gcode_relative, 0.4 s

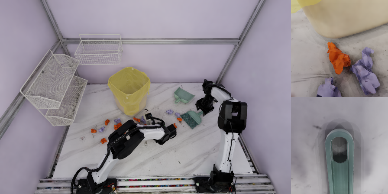R 438 -345 34, 1 0 -100, -87 -50 -1, 51. L 329 58 51, 72 50 -48, 49 -86 -16, 48. Camera -128 71 893, 63 -2 -77, -2 -100 1

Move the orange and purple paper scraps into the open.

T1 G91 G1 X0.0 Y0.0 Z0.0 A0.0 B0.0 C0.0 S50.9
T2 G91 G1 X4.3 Y3.1 Z9.2 A7.9 B11.7 C-9.1 S48.0
